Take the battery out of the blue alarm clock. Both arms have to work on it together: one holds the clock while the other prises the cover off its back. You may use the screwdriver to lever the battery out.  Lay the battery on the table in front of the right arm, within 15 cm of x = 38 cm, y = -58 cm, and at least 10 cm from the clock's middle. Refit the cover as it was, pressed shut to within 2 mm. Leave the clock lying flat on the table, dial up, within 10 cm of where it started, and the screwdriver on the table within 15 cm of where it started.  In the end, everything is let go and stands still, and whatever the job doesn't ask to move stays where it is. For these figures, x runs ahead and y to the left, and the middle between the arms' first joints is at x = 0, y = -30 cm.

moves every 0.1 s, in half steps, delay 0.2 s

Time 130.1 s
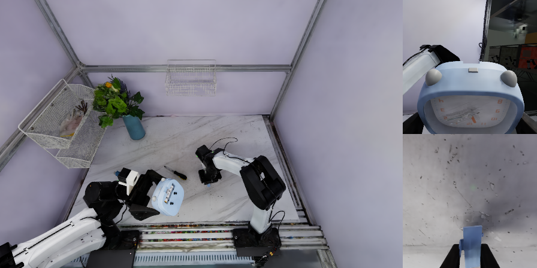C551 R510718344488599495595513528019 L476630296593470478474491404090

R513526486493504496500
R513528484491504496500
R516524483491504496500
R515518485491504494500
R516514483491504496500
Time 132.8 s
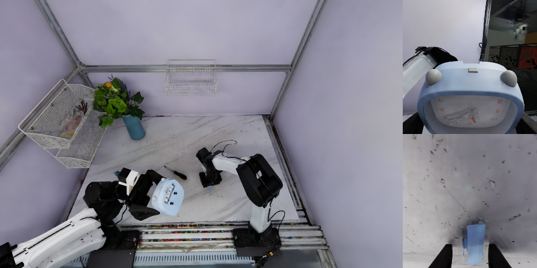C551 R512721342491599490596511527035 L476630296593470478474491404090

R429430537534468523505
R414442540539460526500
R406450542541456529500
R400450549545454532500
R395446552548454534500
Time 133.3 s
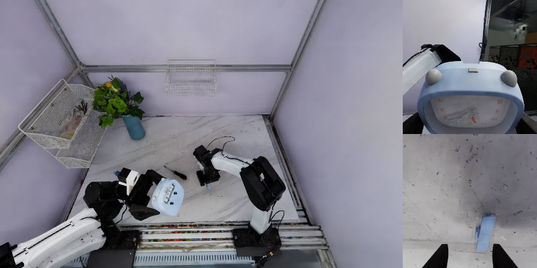C551 R504715345486599500589513544044 L476630296593470478474491404090

R393444554550454535500
R391442553550454535500
R392442551550452535500
R390444547548452534500
R391446545548452534500
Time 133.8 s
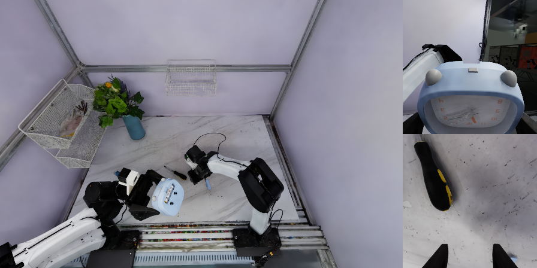C551 R490711352470594517573511568044 L476630296593470478474491404090

R412456533537464528500
R414464529532466525500
R418470524530468524500
R418472524528468524500
R427466520524474523500
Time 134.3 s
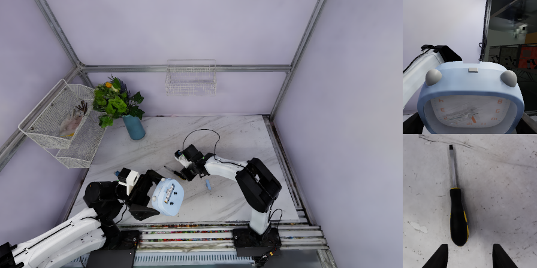C551 R481710357460588525560505580044 L476630296593470478474491404090

R435472517520480522500
R442474515516484520500
R446480513512486519500
R449484510511488517500
R451482510511488517500
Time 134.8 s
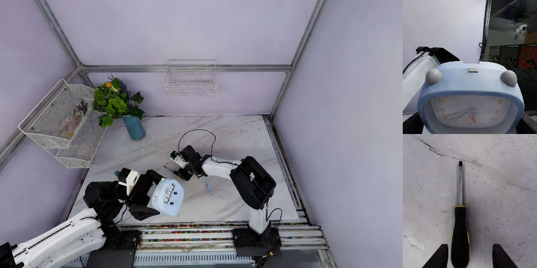C551 R476712359455585527554502584044 L476630296593470478474491404090

R451482510511488517500
R451482510511488517500
R453478509509490516500
R454472505509490516500
R456466505509490516500
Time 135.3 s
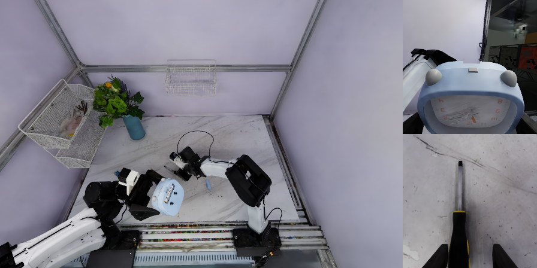C551 R474715360454585527553501585044 L476630296593470478474491404090

R456464505509490516500
R458464506509490516500
R458464506509490516500
R464468507507492514500
R474476505506494509500
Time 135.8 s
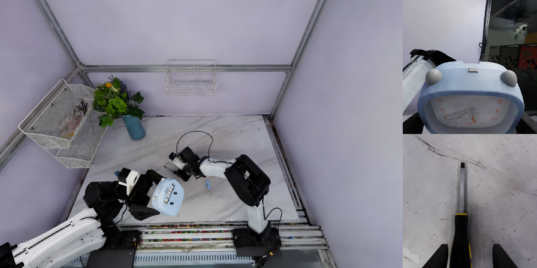C551 R472714360452583527551501586044 L476630296593470478474491404090

R487488503503498505500
R498496502
hold
hold
hold
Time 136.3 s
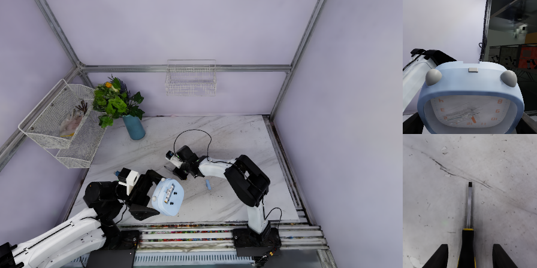C551 R468711361447580528549501587044 L476630296593470478474491404090

R494518501500504500500
R487534502500508500500
R487534502500508500500
R491536504500508498500
R494528509500510500500
R496522509500510500500
R496522509500508500500
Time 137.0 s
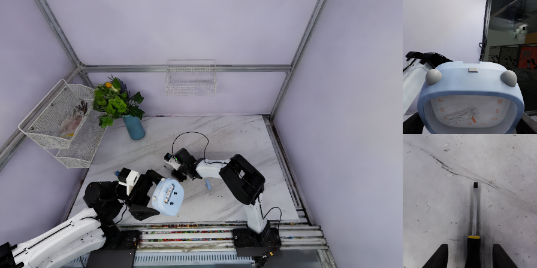C551 R466716360447580528549502587044 L476630296593470478474491404090

R496518509502506500500
R496516511502506500500
R494518511502506500500
R494518511
R494518509
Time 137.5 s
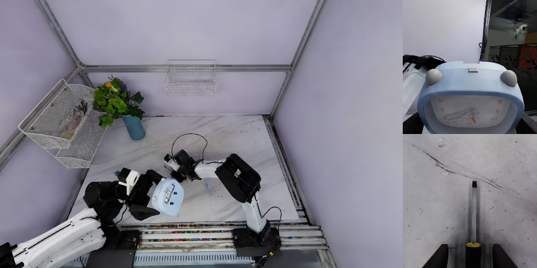C551 R464720361447580529550502586044 L476630296593470478474491404090

R496514507
R498508508
R501506506
R503506505
R505506505
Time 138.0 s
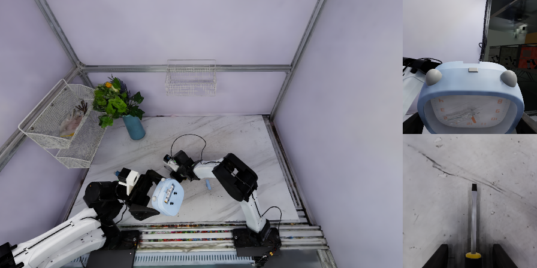C551 R463722362447579529550502586044 L476630296593470478474491404090

R505506503
R504506503
R504506501
R504506499
R504506499
R502506498
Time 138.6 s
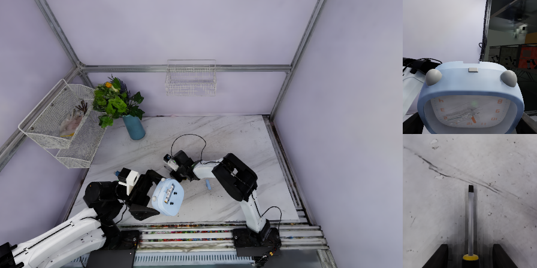C551 R463722362447579531552502585044 L476630296593470478474491404090

R503506496
R503506496
R503506496
R503506496
R503506496
R503506496
R503506496
R503506496
R503506496
R503506496
R503504496
R503504496
R503506496
R503504496
R502504498
R502504498498500498460
R502504498498500498460
R505504497498500498477
R504504499498500498484
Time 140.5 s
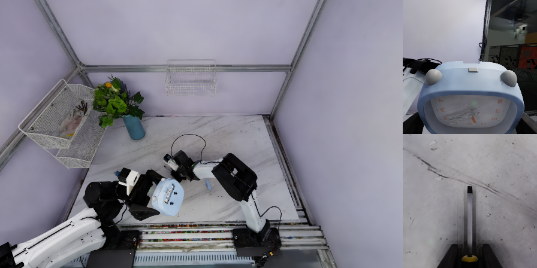C551 R463722362447579531552502585017 L476630296593470478474491404090

R504504499498500498484
R504504499498500498484
R504504499
R504504499
R504504499
R504504499
R504504499
R504504499
R504504499
hold
R502478500
R500454498
R503424495495500503490
R506396493493500507490
R512358482482502519490
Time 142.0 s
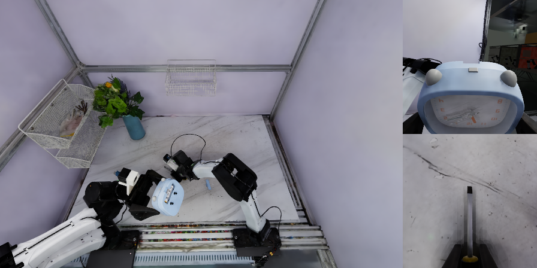C551 R464722361450582528552502585017 L476630296593470478474491404090

R509320475475506534490
R496334489485506536490
R494326478481506541490
R498330459475504542490
R499360467481504535490
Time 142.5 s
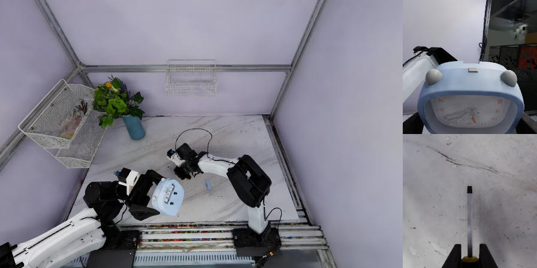C551 R470705355449584516555519581017 L476630296593470478474491404090

R500344459482504539490
R501334447479506543490
R498356459486504538490
R504344452483506541490
R508340442479506543490
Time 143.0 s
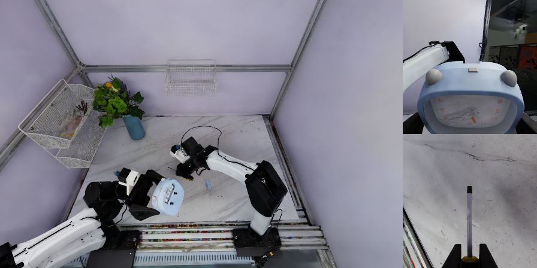C551 R475687343439580500556543571017 L476630296593470478474491404090

R503362456484504538490
R508346451483506541490
R514336444481508545490
R511360457488506538490
R516342454487506542490
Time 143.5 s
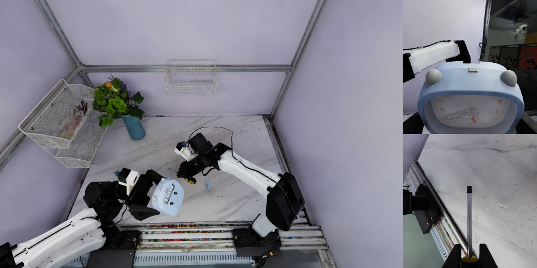C551 R479673334432572491556560558017 L476630296593470478474491404090

R523334450483508543490
R516360462488506538490
R524346454488506540490
R531336447483506541490
R525360458490506537490
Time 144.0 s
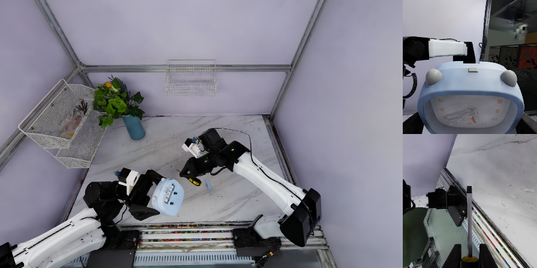C551 R483655326422561486551574544017 L476630296593470478474491404090

R532348445490506539490
R538344432486504538490
R531368447491502533490
R536362432489502534490
R540362416483502535490
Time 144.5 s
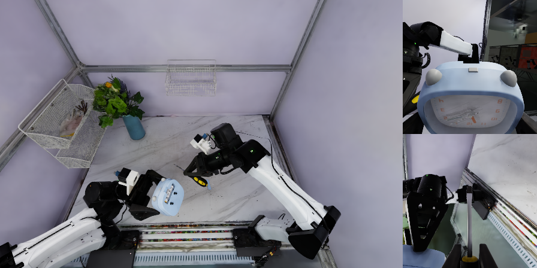C551 R490636318414549484544585527017 L476631296593470478474491404090

R546358393475500534490
R536378412485498532490
R537386399482496529490
R529410398477492524490
R527420389475490521490
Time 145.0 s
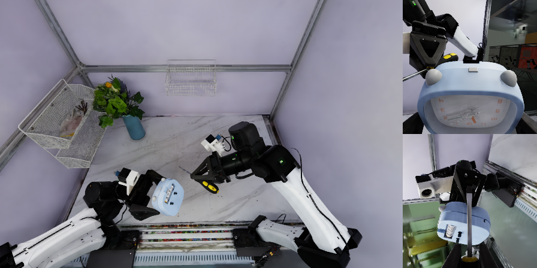C551 R496621305410538480537592509017 L476631296593470478474491404090

R529422390477490524490
R530434396475490521490
R524446415478492520490
R516454434480494518490
R511454457490498520490
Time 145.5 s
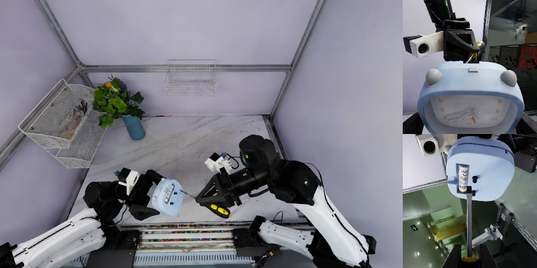C551 R501615284412531464537592489017 L476631296593470478474491404090

R496456481500502522490
R487458495507504526490
R480460500509502526490
R487456502513502527490
R489450502514502529490
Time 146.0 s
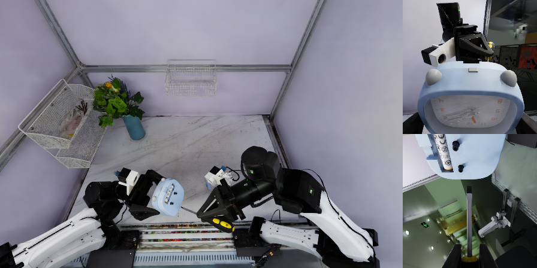C551 R500618279413530460541589479017 L476631296593470478474491404090

R489450502514502529490
R488454500514500529490
R488454500514500529490
R488454500514500529490
R492450500516500530490
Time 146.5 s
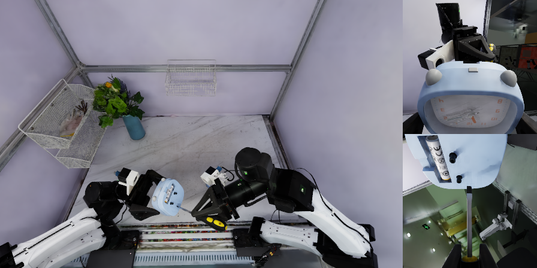C551 R497619280413530461540589479017 L476631296593470478474491404090

R496446497516500530490
R501444496514498529490
R503444495514498529490
R505446495514498529490
R505444495514498529490
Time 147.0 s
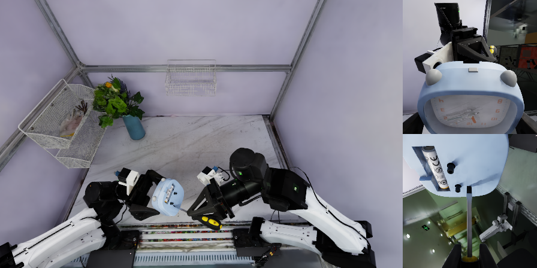C551 R495620280413531461541589479017 L476631296593470477474491404090

R503448496513498527490
R503456496512498523490
R500462498510498520490
R498468500509500518490
R498480502506500509490
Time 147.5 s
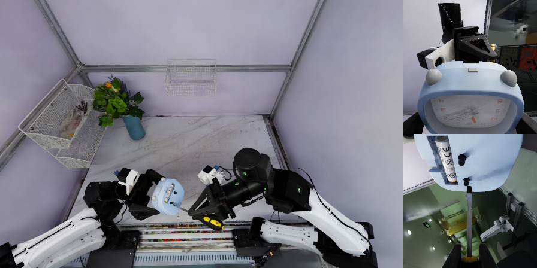C551 R495616280411525462534592482017 L476630296593470478474491404090

R498494502
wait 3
R496504501
R491506502
R489508504500498500490
R484512507
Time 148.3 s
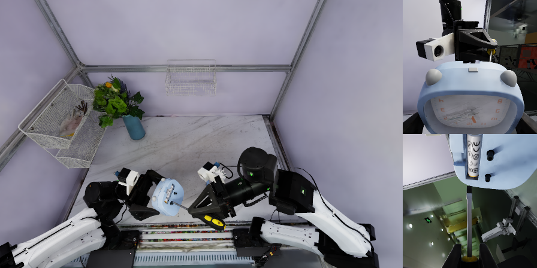C551 R495613280410521462529595485017 L476630296593470477474491404090

R486512507
R489514504
R493512503
R495512503
R495512503
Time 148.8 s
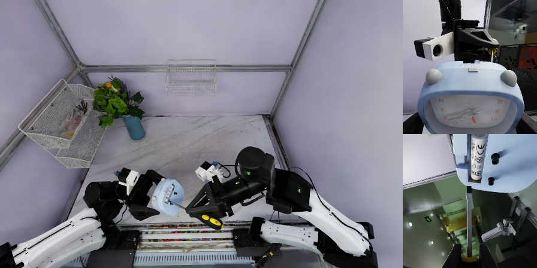C551 R494613280410521462528595486017 L476631296593470478474491404090

R495512503
R495510503
R498506502
hold
hold
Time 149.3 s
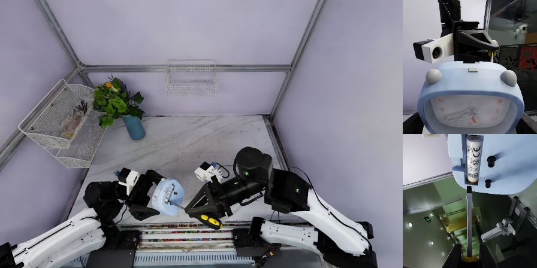C551 R493614280410521462529595485017 L476631296593470478474491404090

hold
hold
R493504503
R489506504498498500490
R489504502496496499490
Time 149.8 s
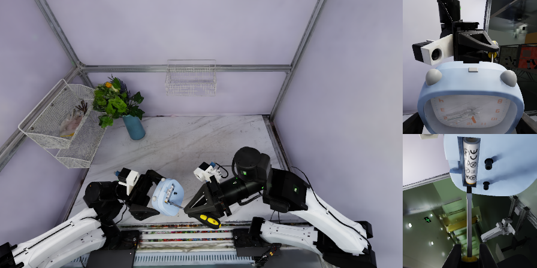C551 R492615281410522461530594485017 L476631296593470478474491404090

R493500496496494499490
R495498493496494499490
R497498493496494501490
R497498493496492501490
R495498493496492499490
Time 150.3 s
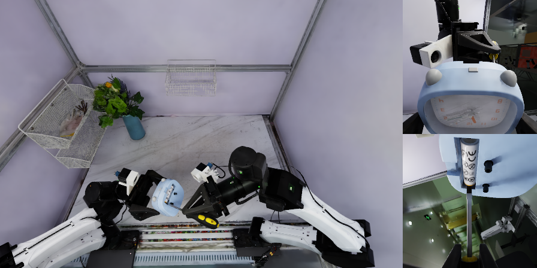C551 R491616280412522458530594484017 L476631296593471477473492404090

R493502496495494497490
R494502499496496497490
R496502501
R496502501
R496502501
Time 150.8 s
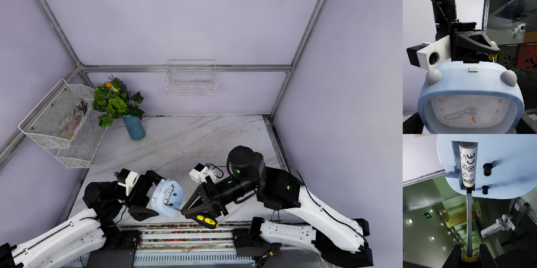C551 R491615280412521457530594484017 L476630295593470476473492404090

R496502501
R496502501
R496502501
R496502499
R496502501
R498502502
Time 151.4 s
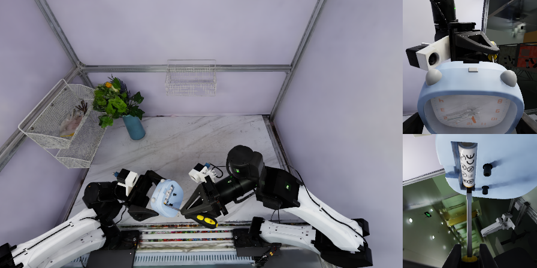C551 R491615280413521456530594484017 L476630295592470476473493404090

R498504502
R498504502
R498504502 L501500504
R498504508500506498490 L501500504
R500504512502510498490
R500506518503516496490 L501500504
R500506522505518497490
R501506527507522497490
R500508529507524495490
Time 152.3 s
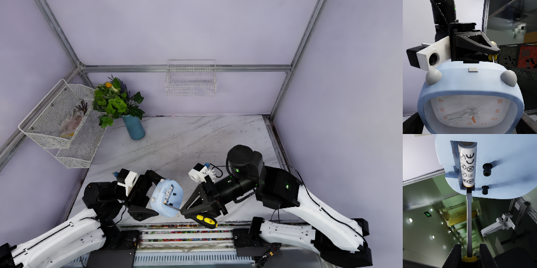C551 R491615280412521457530594484017 L476630296593470477474492404090

R502508531507526495490 L499502496
R501508535509528496490 L500502492
R501508533507526495490 L498500487504506501490
R500508531507522497490 L497500485506508499490
R501506527505520497490 L497500485506508499490
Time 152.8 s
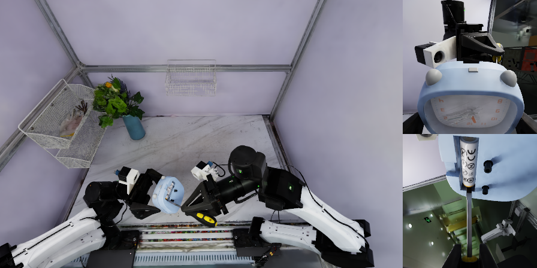C551 R491615282410522462530594485017 L476630298593469481477489403090

R501506525505518497490 L495498485506508499490
R499506524505518497490 L495498485506506499490
R499506524505518497490 L496498489504504499490
R499506524505518497490 L498500489
R499506524505518497490 L498500489
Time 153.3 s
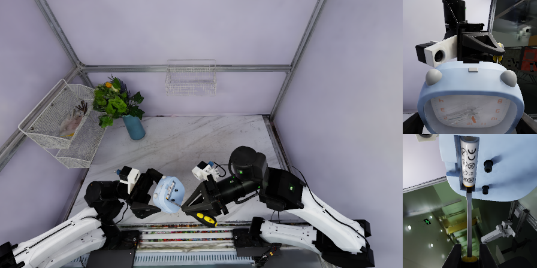C551 R491616282410523463530594485017 L476631298593470481476489403090

R497506524505516497490 L498500491
R497506524503516496490 L498498491
R496506522502514498490 L498498489504504499490
R498502518502512498490 L498498489506504499490
R497502516502510498490 L498498489506504499490
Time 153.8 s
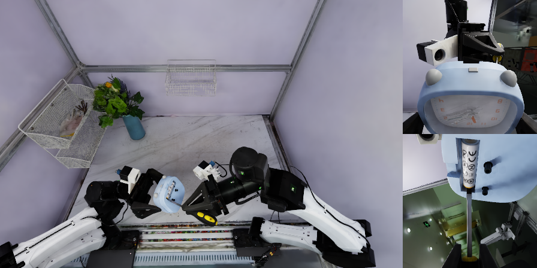C551 R491616283409524466530594485017 L476631298593470481477488404090

R497502514502508498490 L498498491504504499490
R495502513500506500490 L498498491504504499490
R496502511 L498498489506504499490
R496502511 L498498489506504499490
R498504512500506498490 L498496491506504499490
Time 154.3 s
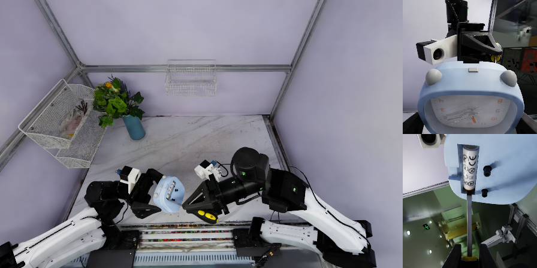C551 R491616284408524468530594485017 L476631298593470481476488404090

R497504514502508498490 L498496491506504499490
R499504514502508498490 L498496491506504499490
R499504514502508498490 L498496491504502499490
R502504513502508498490 L498496491504502499490
R504502511502508498490 L498496491504502499490
R506502511502508498490 L498496491504502499490
R508500510502508500490 L498496491506502499490
R509498508504508501490 L496496491506502499490
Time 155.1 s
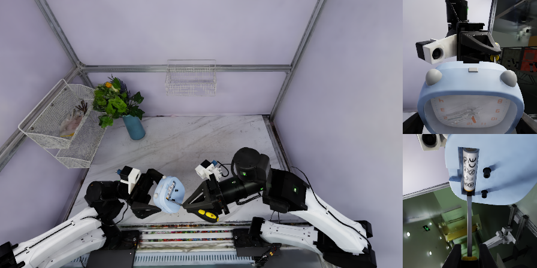C551 R492616284408524469530594485017 L477631298593470481476488404090

R509498508504508501490 L496494491506504499490
R509500508504508501490 L496494491507504497490
R509500506504508501490 L496494491507504497490
R509498506504508501490 L496494489507504497490
R507500506502506500490 L496494489507504497490
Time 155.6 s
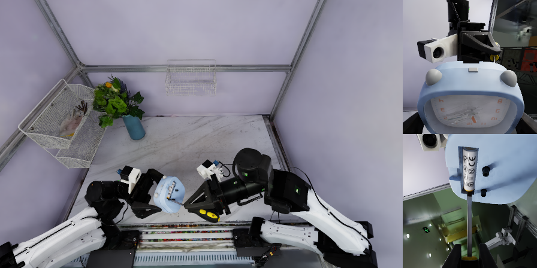C551 R493616284408525471530594485017 L477631298594470481476487404090

R505500505 L496494489507502497490
R501500506 L496494489507502497490
R499502506 L496496489506502499490
R499500506 L496496491506502499490
R499502506 L498496491504502499490
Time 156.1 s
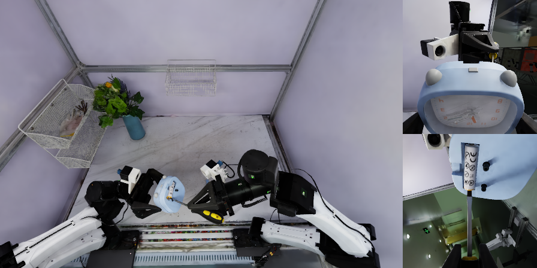C551 R495615284407524472529595486017 L476631298593470481476488404090

R499502506 L498498491
R499502506 L498498491
R499502506 L498498491
R502500502 L498498491
R502500500 L498498491
R504498499500500502490 L498498491
R505498497 L499498494
R503498495498496502490 L499498494
R502500492498494502490 L499498494
R500500488498492502490 L499498496
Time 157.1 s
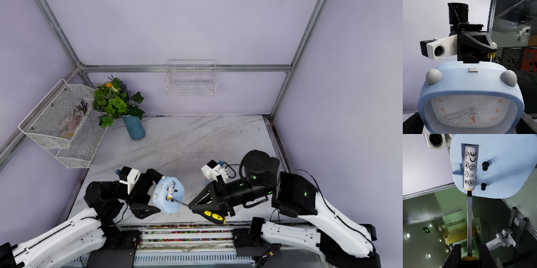C551 R495615283407523472528595486017 L476631298593470480476489404090

R501500486496490501490
R499500484496488501490
R500498480496486501490
R500498478494484501490
R501498476494482501490
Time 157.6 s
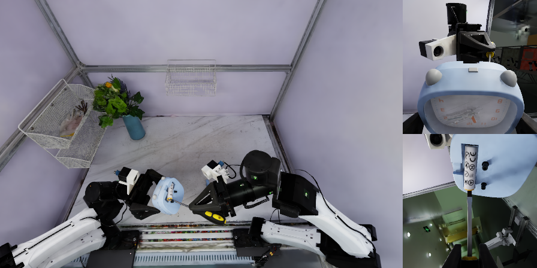C551 R495614283407523471528595486017 L476631297593470479475490404090

R503496474493482503490
R508494473495482503490 L501500504
R510492471495482503490 L503500507
R512492472495484503490 L503500507
R512492472495484503490 L502500509
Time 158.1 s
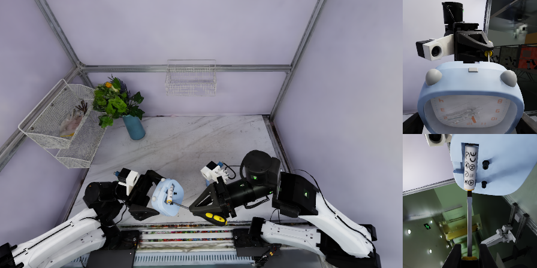C551 R496614281408522469528595486017 L476631296593470477474491404090

R511492474497484504490 L502500509
R510494473497484504490 L502500509
R510494473495484503490 L502500509
R510494473495484503490 L502500509
R509494475497484504490 L502500509
R507494477497486504490 L502500509
R506496479497486504490 L502500509
R506496481497488504490 L502502509
